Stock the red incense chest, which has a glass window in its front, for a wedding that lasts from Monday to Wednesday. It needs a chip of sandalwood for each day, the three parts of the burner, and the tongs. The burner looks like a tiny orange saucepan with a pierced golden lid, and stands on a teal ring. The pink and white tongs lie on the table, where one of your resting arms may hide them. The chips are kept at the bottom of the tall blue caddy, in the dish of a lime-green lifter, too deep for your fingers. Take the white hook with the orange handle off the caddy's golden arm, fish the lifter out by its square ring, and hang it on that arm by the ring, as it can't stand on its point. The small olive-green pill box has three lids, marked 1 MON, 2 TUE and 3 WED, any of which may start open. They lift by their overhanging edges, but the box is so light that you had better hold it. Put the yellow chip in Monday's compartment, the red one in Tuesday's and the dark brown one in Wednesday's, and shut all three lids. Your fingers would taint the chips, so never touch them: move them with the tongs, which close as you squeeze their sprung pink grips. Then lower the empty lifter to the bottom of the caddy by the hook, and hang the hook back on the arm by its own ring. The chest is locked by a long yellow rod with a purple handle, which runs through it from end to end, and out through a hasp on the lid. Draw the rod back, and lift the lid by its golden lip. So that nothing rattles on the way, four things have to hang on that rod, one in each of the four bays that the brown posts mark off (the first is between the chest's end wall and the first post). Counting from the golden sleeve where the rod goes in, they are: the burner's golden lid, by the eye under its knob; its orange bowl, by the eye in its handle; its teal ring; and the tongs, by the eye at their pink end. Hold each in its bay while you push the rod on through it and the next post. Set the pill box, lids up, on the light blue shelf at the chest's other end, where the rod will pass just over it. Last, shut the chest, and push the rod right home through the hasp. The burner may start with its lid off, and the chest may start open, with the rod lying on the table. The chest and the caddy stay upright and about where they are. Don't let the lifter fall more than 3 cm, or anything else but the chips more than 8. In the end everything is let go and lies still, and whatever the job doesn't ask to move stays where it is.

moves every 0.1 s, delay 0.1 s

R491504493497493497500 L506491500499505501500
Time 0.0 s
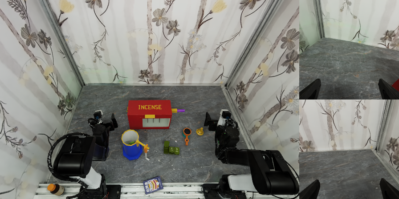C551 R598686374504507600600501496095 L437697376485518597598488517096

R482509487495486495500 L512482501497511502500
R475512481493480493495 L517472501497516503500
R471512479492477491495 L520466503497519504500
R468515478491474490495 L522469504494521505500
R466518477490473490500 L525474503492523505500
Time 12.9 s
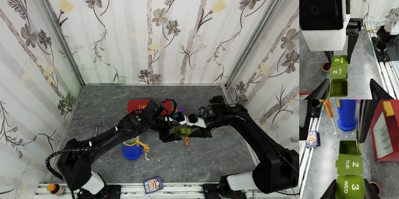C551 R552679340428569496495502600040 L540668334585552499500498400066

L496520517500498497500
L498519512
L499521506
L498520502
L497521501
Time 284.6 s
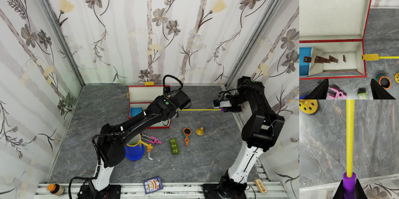C551 R618694386489598515497484599015 L526675370501579562600498501070

L507522480499493500500
L509527476498493500500
L506525480499494501500
L507531481497494502500
L506538483495493503500
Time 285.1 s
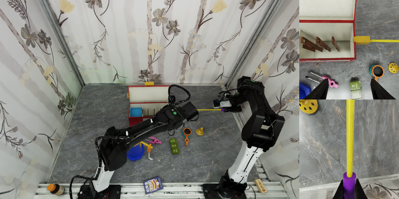C551 R618694386489598515497484599015 L532680360502580560600495502070

L507546481492492503500
L504546484492493505500
L504553481490494506500
L503556479488494507500
L504559476487494507500
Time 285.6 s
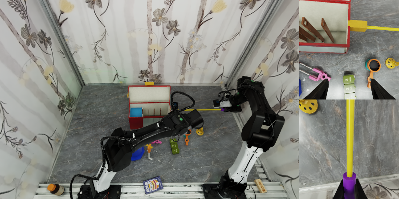C551 R618694386489598515497484599015 L537687355502583556599492508070

L501554478488495507500
L500549480489496506500
L497542482490496506500
L497542484491496506500
L496543485491496507500
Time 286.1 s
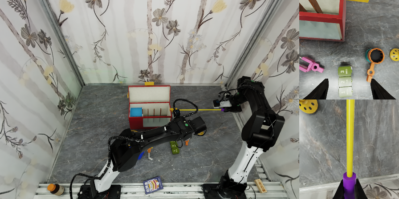C551 R618694386489598515497484599015 L541697348501588547599493511070

L495541486492496507500
L494537488493496507500
L494534489493497507500
L494533490494497507500
L494532490494497507500
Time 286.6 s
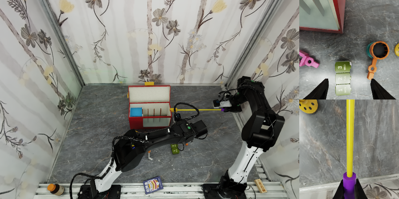C551 R618694386489598515497484599015 L543703345500591542599494513070

L494531490494497507500
L493528491495498507500
L492525493496498506500
L492522495497498506500
L491522495497498506500
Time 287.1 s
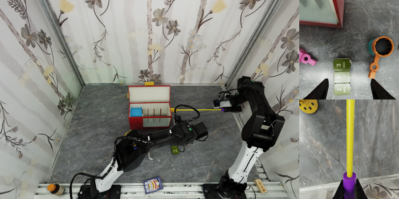C551 R618694386489598515497484599015 L544706344500592540599494513070

L491522495497498507500
L491522495497498507500
L491520495497498506500
L492515496498499505500
L494507498499499503500
L497502499
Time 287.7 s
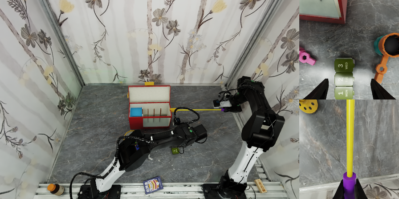C551 R618694386489598515497484599015 L543711343496592538599498515070

L498500500
hold
hold
hold
hold
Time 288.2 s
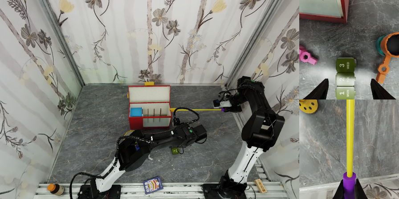C551 R618694386489598515497484599015 L542711342495593538599499515070

hold
L498507499499500501500
L496514497
L496514496
L498515497
L503511499500501497500
L505510500500501497500
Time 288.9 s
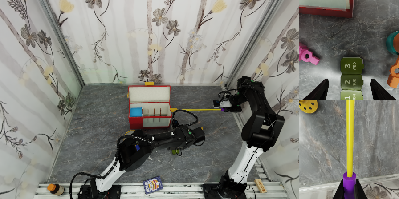C551 R618694386489598515497484599015 L539716341491593536599503515070

L505507500500501497500
L506505501500501497500
L505508500
L504510500
L504511500
